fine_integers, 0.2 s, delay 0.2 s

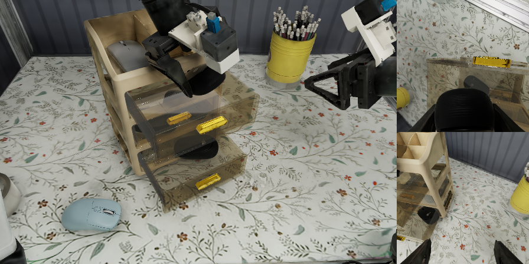R 268 -205 231, 68 60 -42, 65 -76 -4, 72. L 235 6 252, -11 -42 -90, -52 80 -31, 60. Camera -133 30 497, 71 -3 -70, -4 -100 1
26810,-20489,23097,-22213,-7853,-13983,7192,23473,573,25237,7481,-27652,5691,6001

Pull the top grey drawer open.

26808,-20486,23098,-22198,-7859,-13976,7164,24218,1670,21615,9187,-29062,3734,4902
